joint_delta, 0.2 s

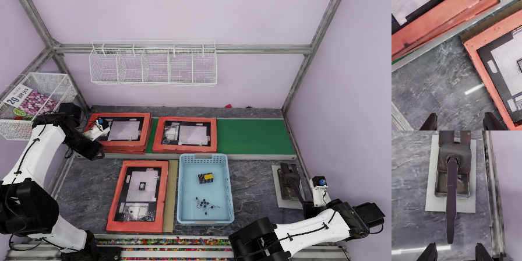R joints -75 56 46 -62 -33 -69, 140 -468 150, 58 -12 -81, -4 -99 12, 35. L joints 8 92 87 -73 8 36, 329 323 185, 21 -13 -97, -50 -87 1, 47. Camera -108 -61 873, 63 0 -78, 0 -100 1

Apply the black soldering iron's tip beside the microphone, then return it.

R495494501481477488501 L500500500500500500501
